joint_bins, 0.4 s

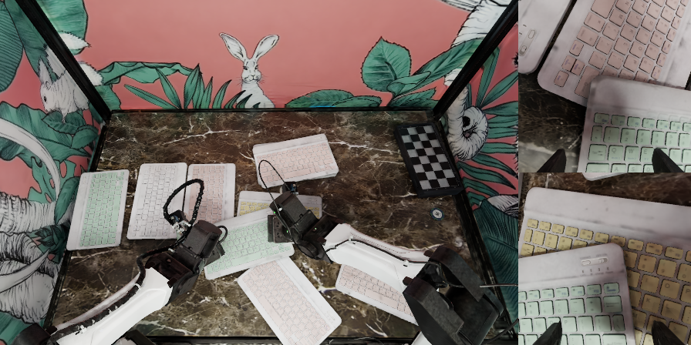R joints 45 105 62 -17 5 37, 317 -15 49, 41 28 -87, 14 -96 -24, 66. L joints -31 76 33 -20 -16 -57, 259 192 51, 51 0 -86, 42 -88 24, 66. Camera 38 31 865, 48 2 -88, 0 -100 -2

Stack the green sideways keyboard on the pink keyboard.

128 135 125 138 128 128 184 128 138 123 144 128 129 184
